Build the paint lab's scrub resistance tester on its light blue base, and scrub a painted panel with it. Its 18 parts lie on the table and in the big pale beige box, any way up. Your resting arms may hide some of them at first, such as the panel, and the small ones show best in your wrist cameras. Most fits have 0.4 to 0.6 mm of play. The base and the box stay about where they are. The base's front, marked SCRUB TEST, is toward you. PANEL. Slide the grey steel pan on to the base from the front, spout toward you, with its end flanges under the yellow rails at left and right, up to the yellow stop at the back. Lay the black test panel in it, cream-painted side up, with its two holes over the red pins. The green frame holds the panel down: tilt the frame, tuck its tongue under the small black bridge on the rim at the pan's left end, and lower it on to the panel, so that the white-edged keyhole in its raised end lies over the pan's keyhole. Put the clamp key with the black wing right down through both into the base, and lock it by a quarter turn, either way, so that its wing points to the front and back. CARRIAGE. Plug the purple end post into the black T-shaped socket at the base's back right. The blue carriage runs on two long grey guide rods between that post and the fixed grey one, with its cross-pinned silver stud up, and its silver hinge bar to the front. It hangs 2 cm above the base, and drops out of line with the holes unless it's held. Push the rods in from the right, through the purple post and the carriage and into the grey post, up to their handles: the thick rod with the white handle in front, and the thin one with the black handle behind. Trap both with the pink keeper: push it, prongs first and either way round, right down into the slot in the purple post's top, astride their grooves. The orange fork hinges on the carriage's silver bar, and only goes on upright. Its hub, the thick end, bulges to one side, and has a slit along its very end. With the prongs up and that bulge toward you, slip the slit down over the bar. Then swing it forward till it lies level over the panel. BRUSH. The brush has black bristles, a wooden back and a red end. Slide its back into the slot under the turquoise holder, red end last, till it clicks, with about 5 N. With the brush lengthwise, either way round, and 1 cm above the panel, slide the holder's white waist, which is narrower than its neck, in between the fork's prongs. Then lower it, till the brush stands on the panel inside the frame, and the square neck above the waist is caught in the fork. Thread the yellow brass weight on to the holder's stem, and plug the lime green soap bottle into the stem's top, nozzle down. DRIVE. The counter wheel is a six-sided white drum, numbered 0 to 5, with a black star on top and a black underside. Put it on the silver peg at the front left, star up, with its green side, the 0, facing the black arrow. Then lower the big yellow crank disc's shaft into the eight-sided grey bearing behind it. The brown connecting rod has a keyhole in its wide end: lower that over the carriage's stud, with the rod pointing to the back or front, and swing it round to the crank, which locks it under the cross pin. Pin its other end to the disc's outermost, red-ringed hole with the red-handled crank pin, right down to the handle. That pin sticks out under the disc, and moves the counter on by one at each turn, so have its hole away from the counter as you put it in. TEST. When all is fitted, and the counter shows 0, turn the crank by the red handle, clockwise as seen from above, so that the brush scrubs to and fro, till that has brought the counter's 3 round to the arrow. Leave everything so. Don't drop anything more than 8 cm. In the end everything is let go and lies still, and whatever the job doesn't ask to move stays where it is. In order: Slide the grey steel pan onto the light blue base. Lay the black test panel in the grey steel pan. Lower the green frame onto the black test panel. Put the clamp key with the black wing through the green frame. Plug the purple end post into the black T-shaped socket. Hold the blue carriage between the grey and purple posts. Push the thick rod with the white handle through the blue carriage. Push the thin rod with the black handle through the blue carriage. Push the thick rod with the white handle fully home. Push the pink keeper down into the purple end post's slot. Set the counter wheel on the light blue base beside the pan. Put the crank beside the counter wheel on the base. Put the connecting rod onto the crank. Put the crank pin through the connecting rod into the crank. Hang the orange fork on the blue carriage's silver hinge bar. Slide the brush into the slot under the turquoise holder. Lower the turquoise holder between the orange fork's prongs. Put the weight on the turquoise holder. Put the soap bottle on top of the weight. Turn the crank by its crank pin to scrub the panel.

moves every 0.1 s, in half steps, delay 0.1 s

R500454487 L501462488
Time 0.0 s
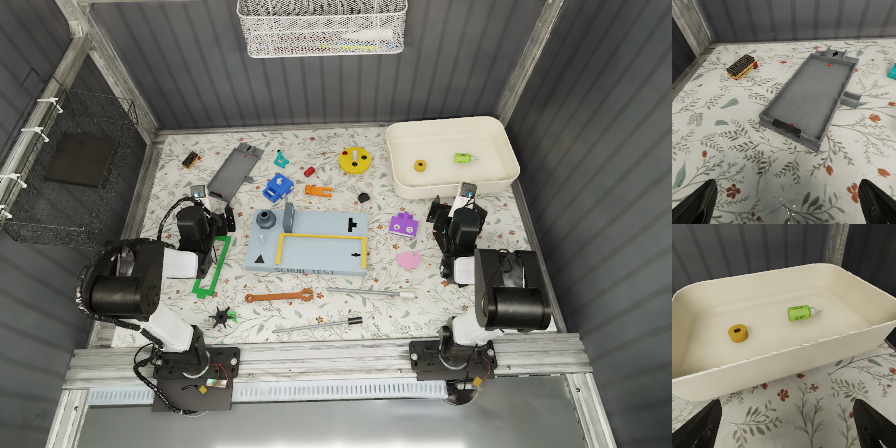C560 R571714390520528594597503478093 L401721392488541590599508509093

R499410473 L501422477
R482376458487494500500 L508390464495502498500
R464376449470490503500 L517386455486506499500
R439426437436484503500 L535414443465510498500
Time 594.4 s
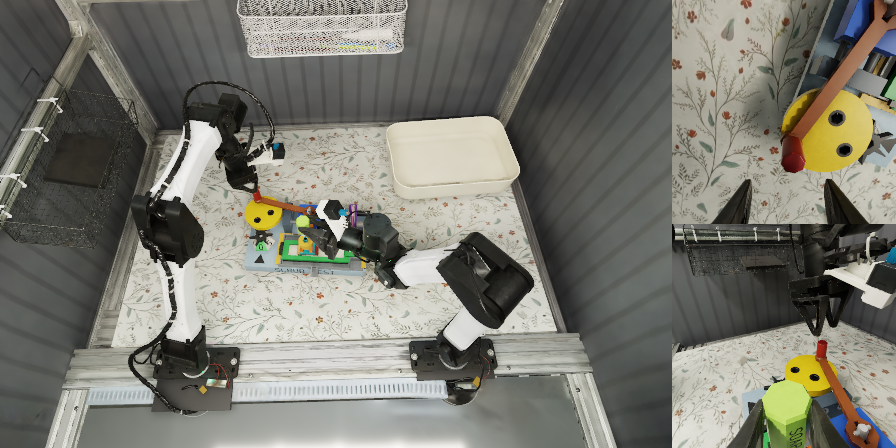C560 R471691362408500539539503592031 L436699397518598504526499403046

R496518500
R497516499
R497508499
hold
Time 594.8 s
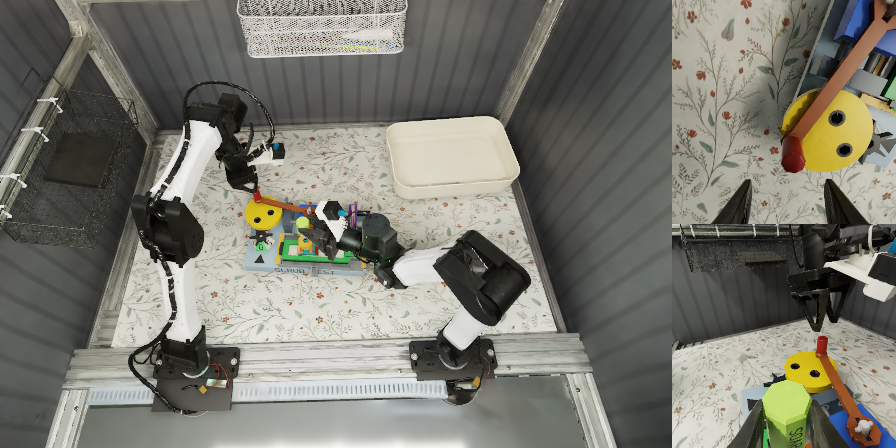C560 R471693362408502539539504592031 L436699397518598504526499403046

hold
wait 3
R500506500
R500512500
R500516500
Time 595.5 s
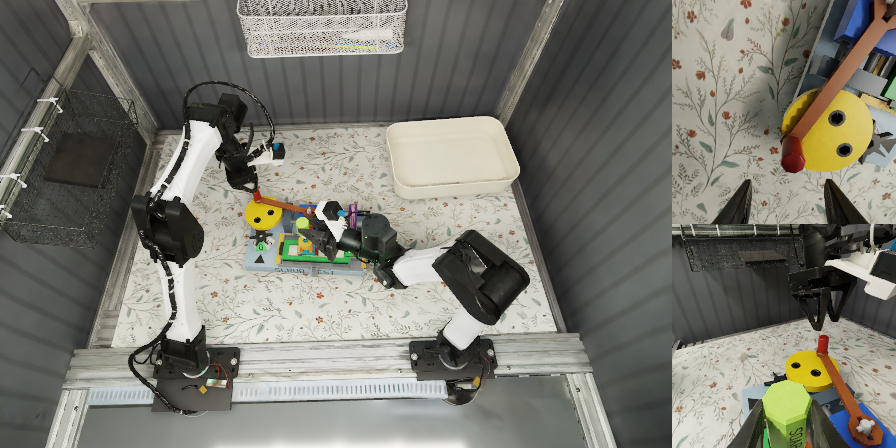C560 R470694362408502539539504592031 L436699397518598504526499403046

R501516497
R502514499
R502512499
R500514500
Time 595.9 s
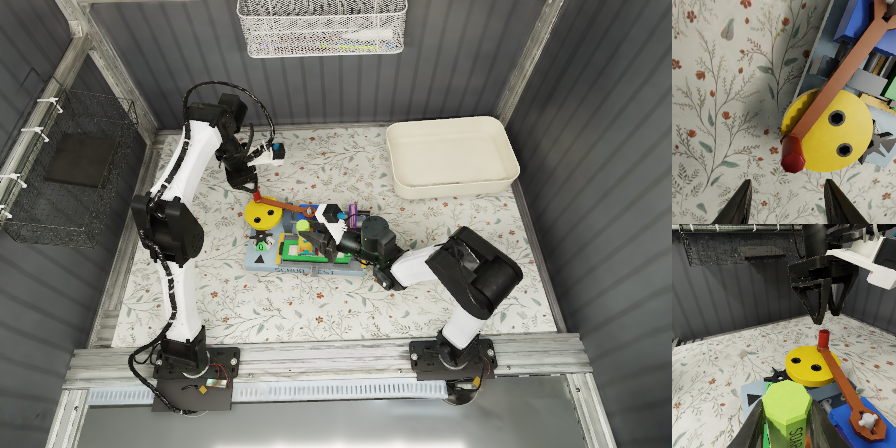C560 R470697362408502539539505592031 L436699397518598504526499403046

R499516498
R502514499
R502510499
R502512499
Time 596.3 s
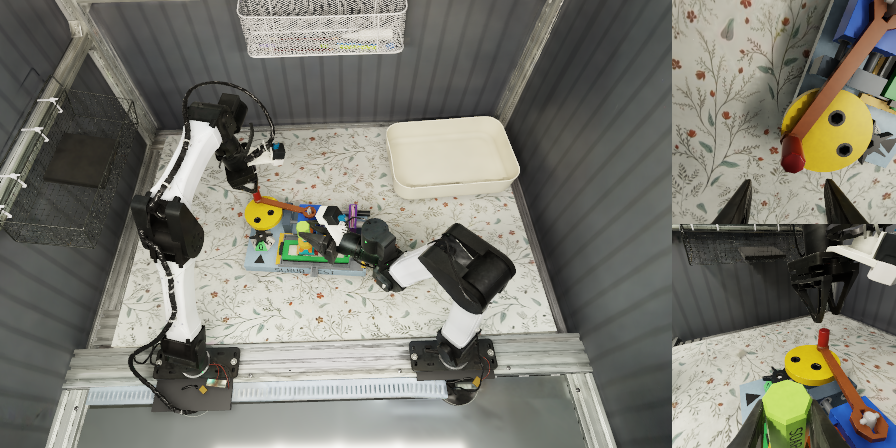C560 R470698362408501539539504592031 L436699397518598504526499403046

R502512499
R502512499
R502512499
R502512499
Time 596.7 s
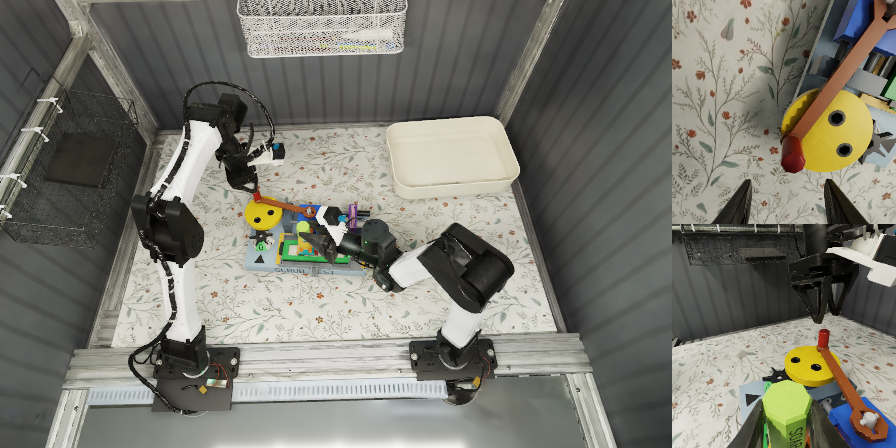C560 R470698362408500539539504592031 L436699397518598504526499403046

R502512499
R502510499
R500510500
R500510500
R500510500
R500510500
R500510500
R500510500
R500510500
R500510500
R500510500
R500510500
R500510500
R500508500
R500508500
R500508500
R500500500500500500490
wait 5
R500500500500500500534
R499500498500500500534
R500498500500500500529
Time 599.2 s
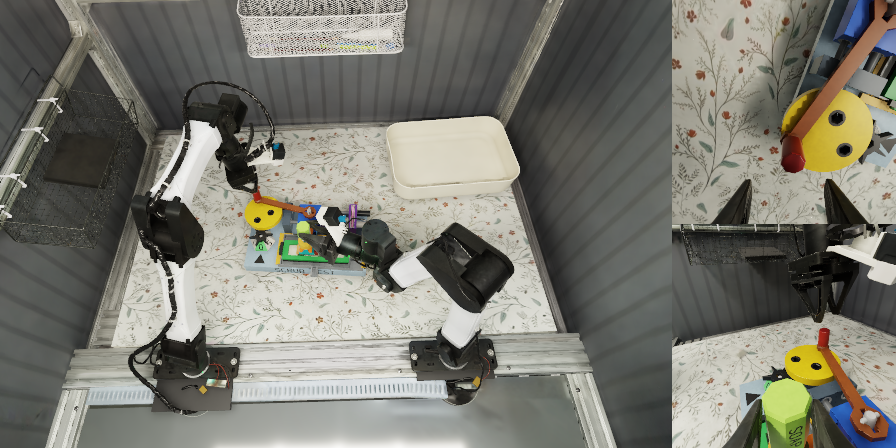C560 R470700362408503539539505592049 L436699397518598504526499403046

R498472501509500509500
R497456504514500513500
R497454504514500513500
R497458504513500511500
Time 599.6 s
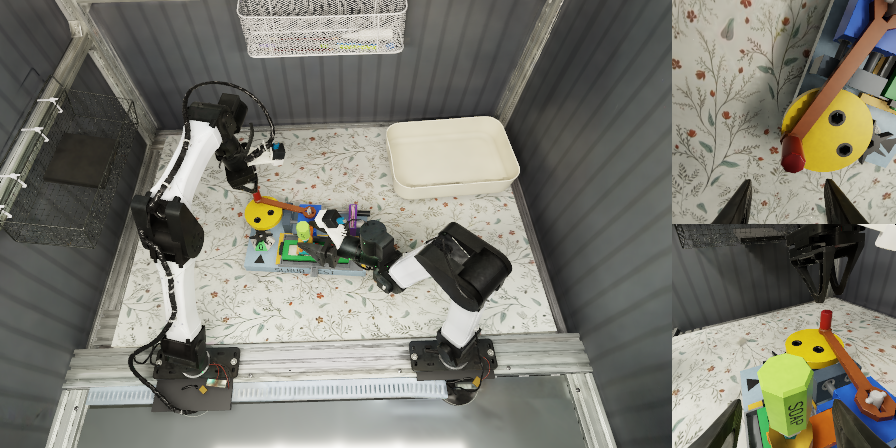C560 R471703362408507539539507592064 L436699397518598504526499403046

R499464503510500510500
R498472501508500507500
R498478501506500506500
R498484501
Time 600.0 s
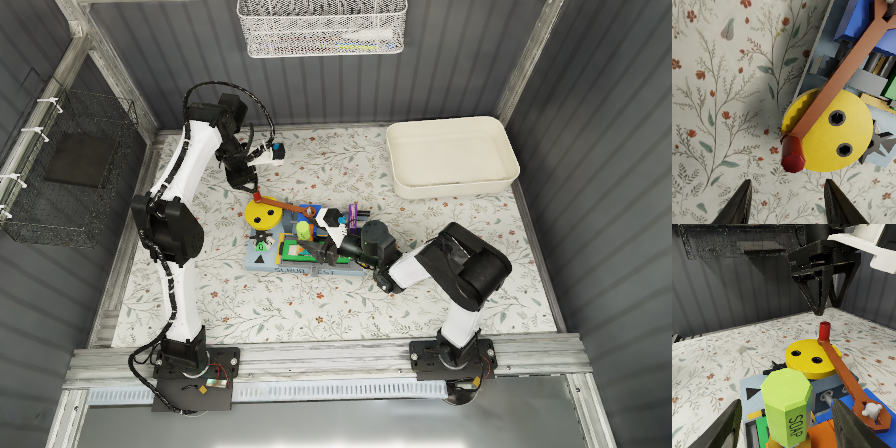C560 R471700362408502539539504592064 L436699397518598504526499403046

R499490503
R498494501
hold
hold
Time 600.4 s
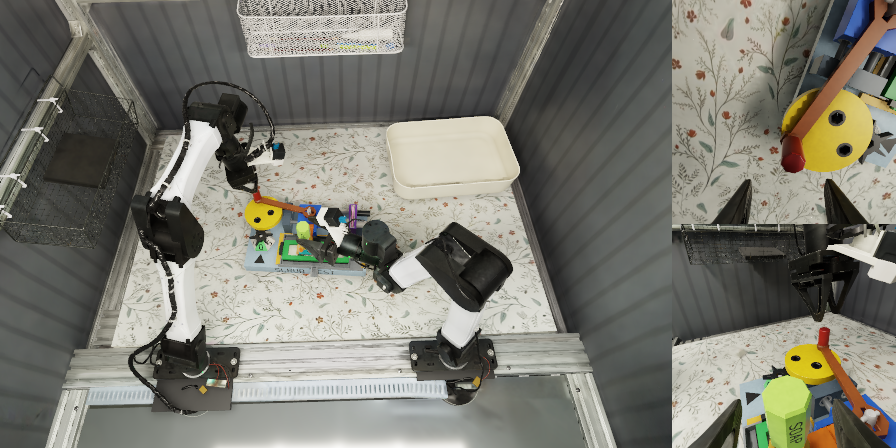C560 R470698362408500539539504592064 L436699397518598504526499403046

hold
hold
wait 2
R510494497 L503524496
R518484495 L504546495
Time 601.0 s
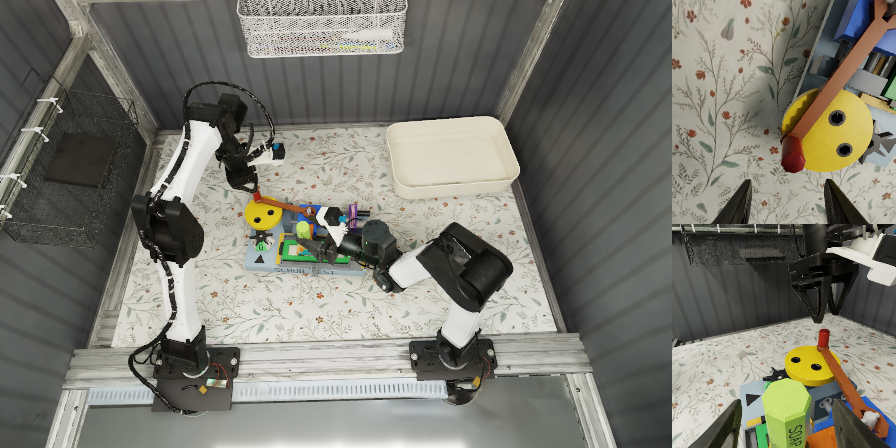C560 R470698362408500539539504592064 L436699397518598503526499403046

R538468486498500496500 L504554495502502499500
R557468479494502492500 L508538507508502498500
R564482475488502486500 L508520516513502495500
R570512474479506473500 L509504518515500494500
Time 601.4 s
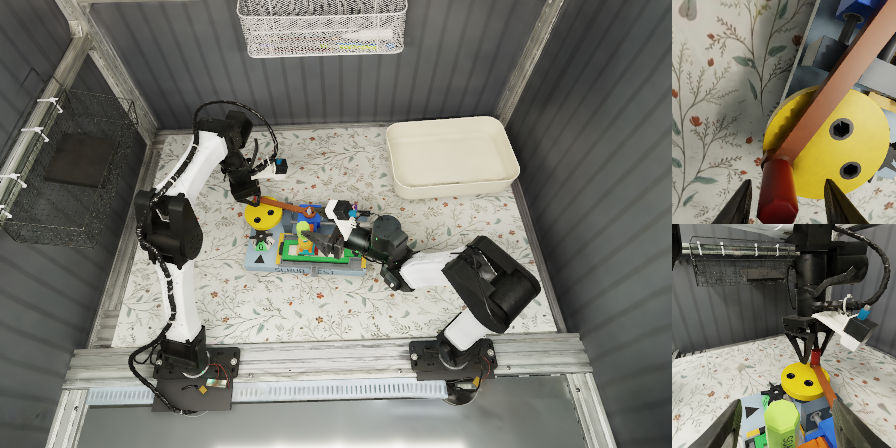C560 R476686361409494541541501591064 L436711394516599497525493404046

R576542477469512462500 L508496514513500495500
R559568482469510462500 L507488512512500496500
R561580483463512456500 L506482511510500497500
R569590488458516452500 L506480506507500496500
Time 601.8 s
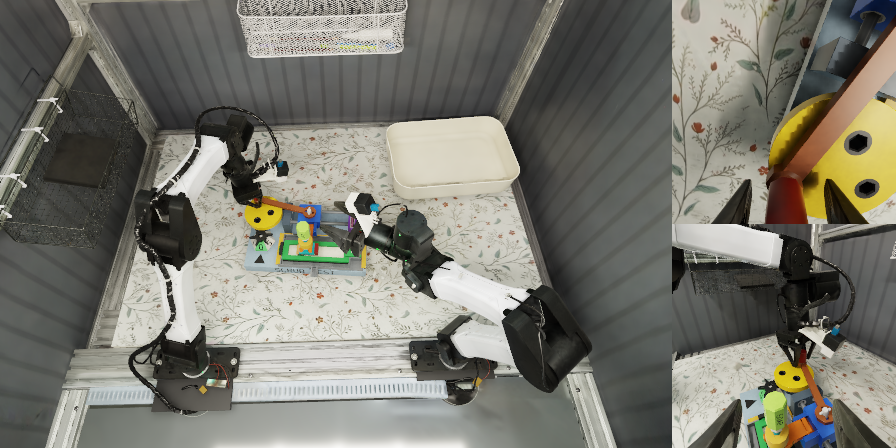C560 R487678358411500546546502589064 L436714395517599500525496403046

R586574486459522449500 L505480504505502497500
R594548484465524451500 L504480503505502497500
R595548483464522449500 L504480503505500497460
R594558481458522447500 L504480503505500497460
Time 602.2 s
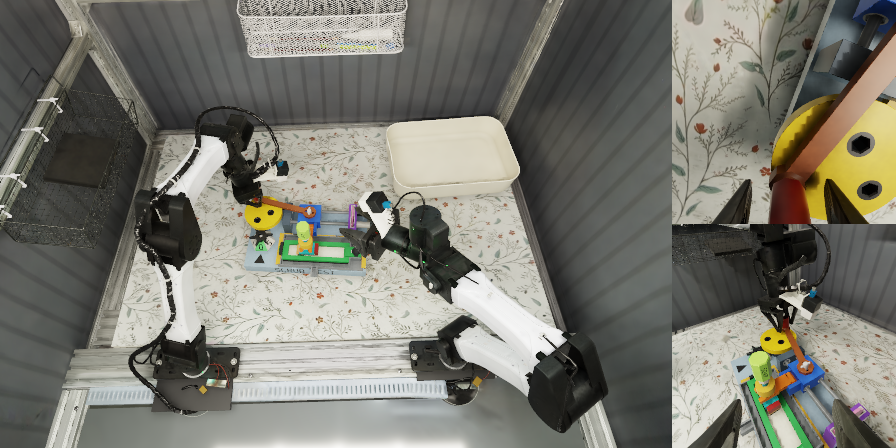C560 R500680357419521555557504582064 L436714396517598501525497403036

R569566481463514456500 L504484503505500497474
R560564477466512462500 L505488502504500498477
R556558477470510466500 L505488502503500496477
R556540482474510468500 L505490502503500496477
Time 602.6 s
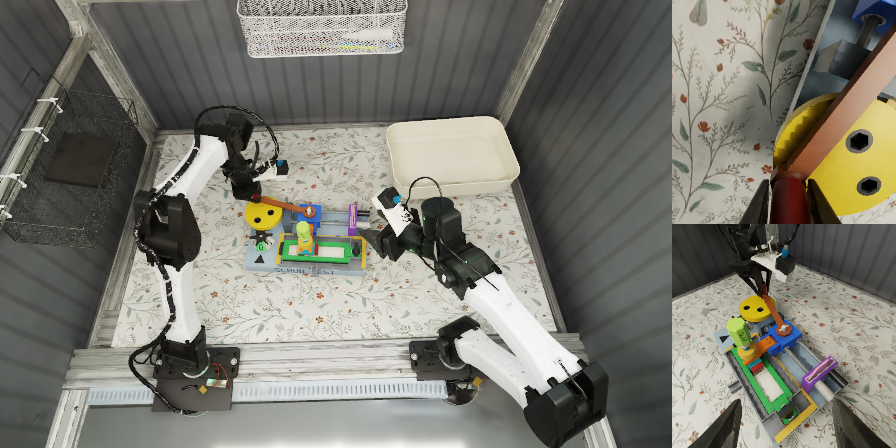C560 R511683356430542558566504575064 L436713396517599502525498403023

R548526484481508474500 L505490502
R540524486483506477500 L505490502
R534528484484504479500 L505492502
R529524487486504482500 L505492502
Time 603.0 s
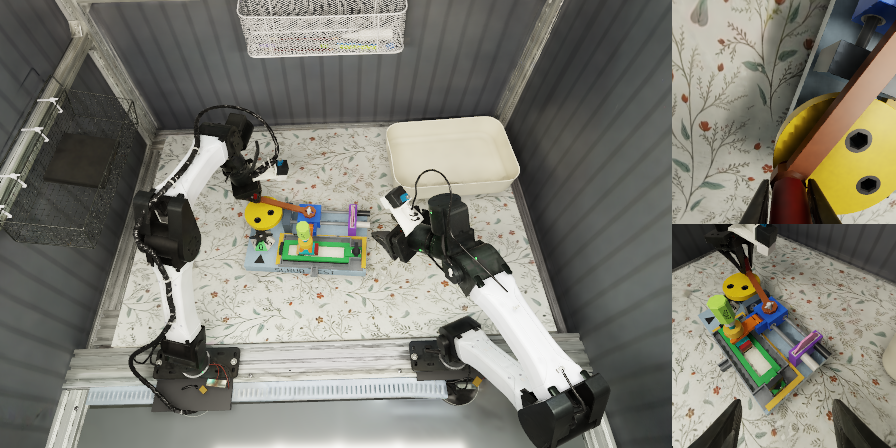C560 R518684355438552559570503571064 L436713396517599502525498403023

R526520489487502484500 L505494502
R522518490490502485500 L505496502
R523514492491502487500 L505498502
R520516491491502487500 L504498503
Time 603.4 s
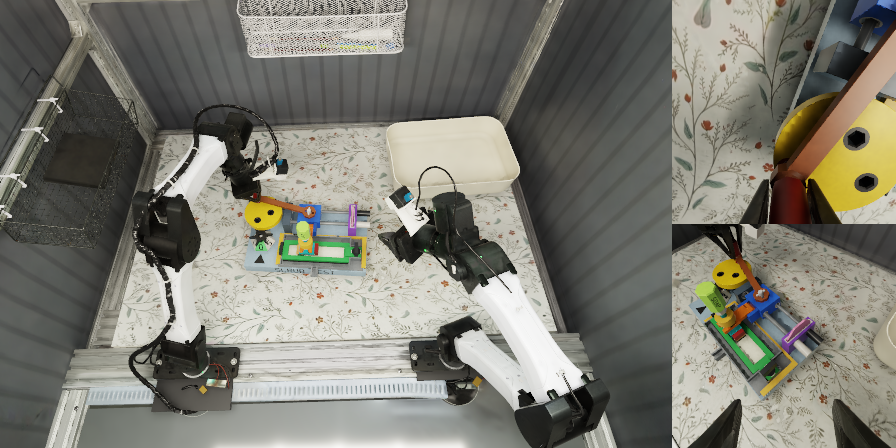C560 R521685354443557559573502569064 L436712396517599503525499403023

R517516493492500489500 L504498500
R510516493493498490500 L505498502
R506516494494498492500 L505498502
R504514495494498494500 L503498501
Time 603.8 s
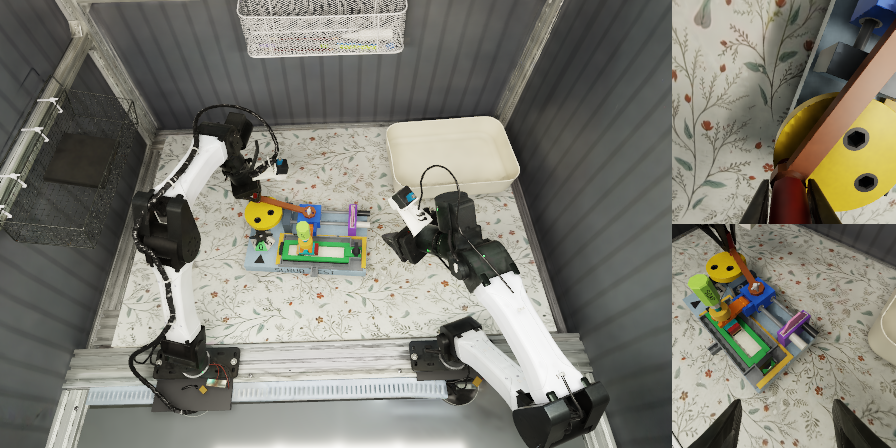C560 R523685353445560559574501568064 L436712396517598503525499403023

R503512496495498496500
R503510496495498496500
R502508499495498496500
R502506499
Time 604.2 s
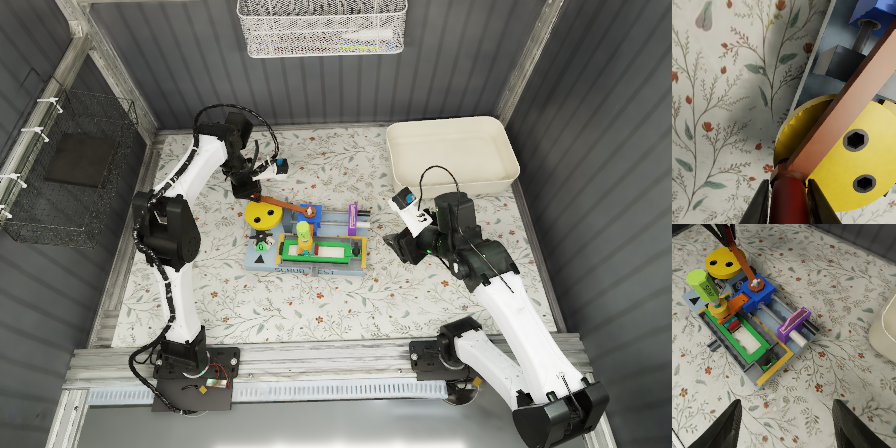C560 R524686353446561558573501568064 L436712396518598503525499403023

hold
R500504500
hold
hold
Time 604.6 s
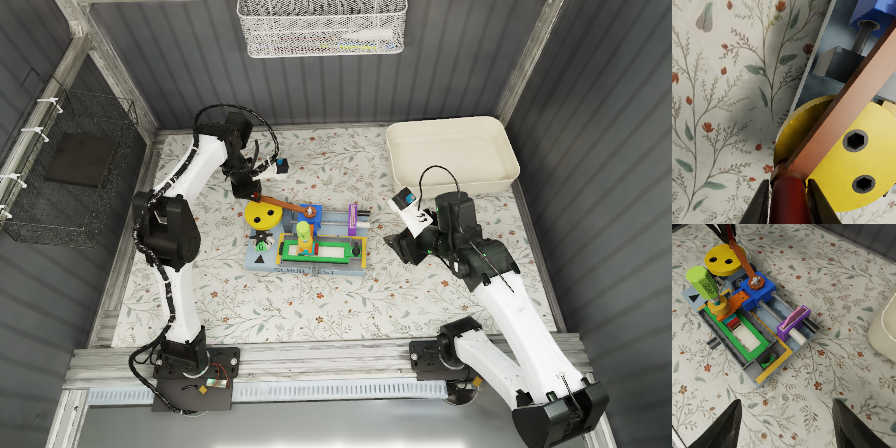C560 R524686353446562557573500568064 L437712396518598503525499403023

hold
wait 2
L500502500500500500514
L500502500500500500511
L500502500500500500510
